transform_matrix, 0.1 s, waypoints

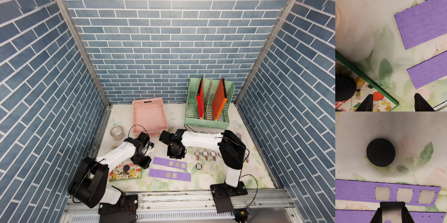R 204 -25 64, 2 2 -100, -21 -98 -3, 23. L 182 167 53, -5 -14 -99, -60 -79 14, 49. Camera -139 68 891, 66 -8 -75, -11 -99 1
right matrix: 0.976 -0.215 0.022 0.204 -0.215 -0.976 0.024 -0.025 0.016 -0.028 -0.999 0.064; gripper: 0.023
left matrix: 0.796 -0.603 -0.055 0.182 -0.604 -0.785 -0.136 0.167 0.039 0.142 -0.989 0.053; gripper: 0.049

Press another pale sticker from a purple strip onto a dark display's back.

right matrix: 0.977 -0.212 -0.004 0.232 -0.212 -0.977 0.001 -0.026 -0.004 0.000 -1.000 0.058; gripper: 0.018
left matrix: 0.731 -0.682 -0.028 0.204 -0.682 -0.729 -0.058 0.199 0.019 0.062 -0.998 0.062; gripper: 0.050
